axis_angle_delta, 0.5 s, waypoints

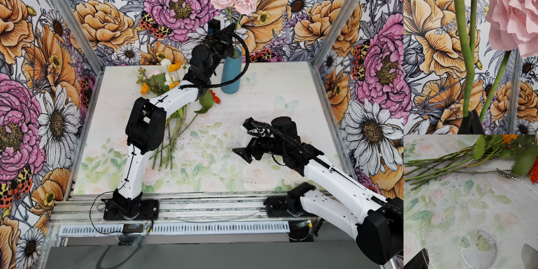R 217 -114 144, 44 71 -54, 83 -55 -4, 94. L 543 -81 381, 76 -54 36, -60 -79 7, 3. Camera -160 22 888, 48 1 -88, -1 -100 -2

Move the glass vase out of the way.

right position: 2.5 2.1 0.4; rotation: 0.21 -0.83 -0.51 3.8; gripper: 9.5
left position: 2.3 -1.0 -5.7; rotation: 0.64 0.76 0.05 3.9; gripper: 0.0
